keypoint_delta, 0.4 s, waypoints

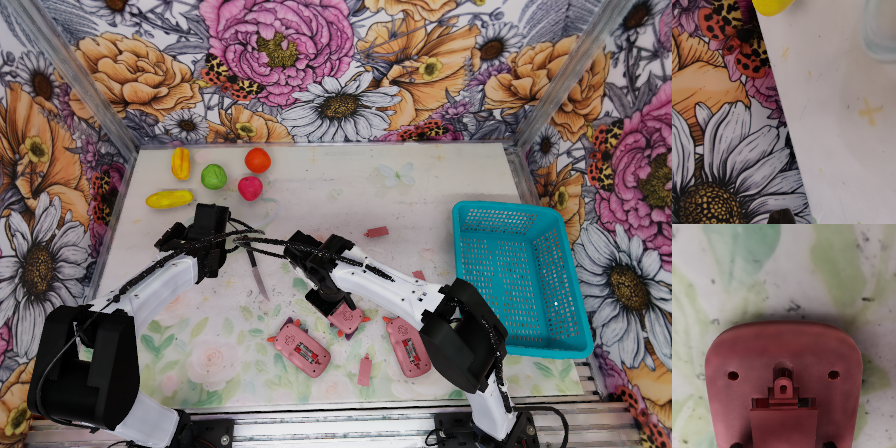R 0 805 237, 1 100 -1, 66 0 75, 35. L -374 733 349, -77 50 40, 43 86 -26, 0. Camera 843, 1 88 48, 100 -1 0

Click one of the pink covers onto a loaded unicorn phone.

R498486502503500500502499501 L500500500
